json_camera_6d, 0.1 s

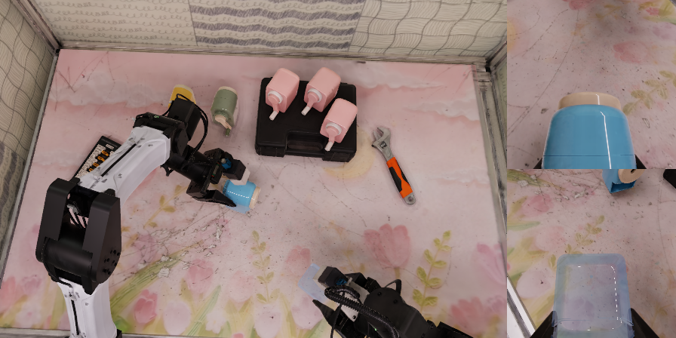R 136 224 737, -56 -16 82, 62 -74 28, 54. L -40 46 868, 73 48 48, -34 87 -36, 56. Camera 911, 0 -35 -94
{"right": {"position": [0.136, 0.224, 0.737], "rotation": [-0.555, -0.659, -0.509, 0.619, -0.735, 0.277], "gripper": 0.054}, "left": {"position": [-0.040, 0.046, 0.868], "rotation": [0.594, -0.093, -0.799, -0.342, 0.870, -0.355], "gripper": 0.056}}

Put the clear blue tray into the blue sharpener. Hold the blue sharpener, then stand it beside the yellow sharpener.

{"right": {"position": [0.136, 0.224, 0.737], "rotation": [-0.555, -0.659, -0.508, 0.619, -0.735, 0.277], "gripper": 0.013}, "left": {"position": [-0.024, 0.063, 0.814], "rotation": [0.541, -0.031, -0.841, -0.439, 0.842, -0.313], "gripper": 0.015}}
